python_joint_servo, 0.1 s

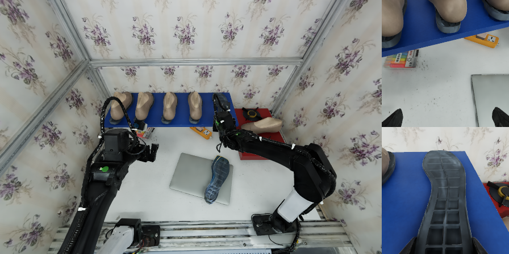R joints 32 101 69 0 40 19, 455 -129 211, 91 -18 -38, -18 -98 4, 54. L joints -7 56 55 -37 12 8, 296 234 256, 76 -28 -59, -35 -94 1, 94. Camera -74 83 789, 64 -6 -76, -8 -100 1
right.servo_j([0.559, 1.757, 1.209, 0.000, 0.707, 0.325])
right.gripper.move(0.054)
left.servo_j([-0.122, 0.974, 0.964, -0.644, 0.208, 0.140])
left.gripper.move(0.094)

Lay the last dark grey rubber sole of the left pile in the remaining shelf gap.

right.servo_j([0.553, 1.766, 1.207, 0.032, 0.678, 0.327])
right.gripper.move(0.013)
